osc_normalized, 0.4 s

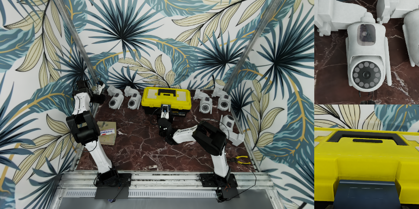R 403 -5 153, 99 -11 -7, -10 -99 4, 60. L 497 435 163, 59 -28 -76, -31 -94 11, 0. Camera -125 58 884, 62 0 -79, 0 -100 0

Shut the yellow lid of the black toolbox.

[0.001, 0.003, 0.001, 0.000, -0.001, -0.012, -0.28, 0.000, 0.000, 0.000, 0.000, 0.000, 0.000, 1.00]
